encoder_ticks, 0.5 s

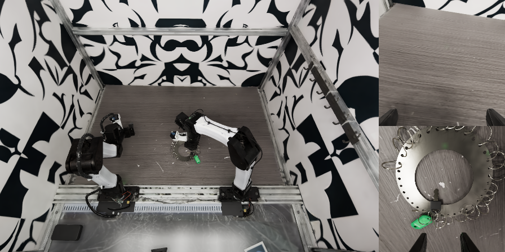R joints 45 104 79 -65 -1 -30, 234 -64 81, 1 0 -100, 97 -25 1, 36. L joints 7 91 19 47 1 -4, 374 338 59, 89 6 -44, 11 -99 9, 93. Camera -189 -33 964, 53 -2 -85, 0 -100 2
2559,3227,2952,1308,2039,1711,36,2133,3078,2269,2584,2062,1997,93

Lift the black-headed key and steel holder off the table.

2562,3234,2961,1285,2034,1707,36,2133,3078,2269,2584,2062,1997,93
